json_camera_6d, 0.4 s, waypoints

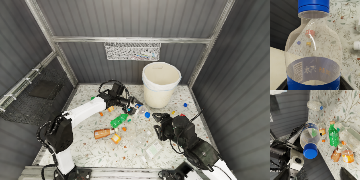R 108 162 582, -50 -22 84, 15 93 33, 65. L 29 117 707, 89 36 28, -40 91 8, 56. Camera 809, -1 -68 -74
{"right": {"position": [0.108, 0.162, 0.582], "rotation": [0.856, -0.287, 0.431, 0.148, 0.933, 0.327], "gripper": 0.065}, "left": {"position": [0.029, 0.117, 0.707], "rotation": [0.226, 0.185, -0.956, -0.399, 0.913, 0.082], "gripper": 0.056}}

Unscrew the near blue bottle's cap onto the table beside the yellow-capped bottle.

{"right": {"position": [0.072, 0.143, 0.628], "rotation": [0.873, -0.137, 0.469, -0.010, 0.955, 0.297], "gripper": 0.066}, "left": {"position": [0.028, 0.119, 0.710], "rotation": [0.231, 0.177, -0.957, -0.404, 0.912, 0.071], "gripper": 0.016}}
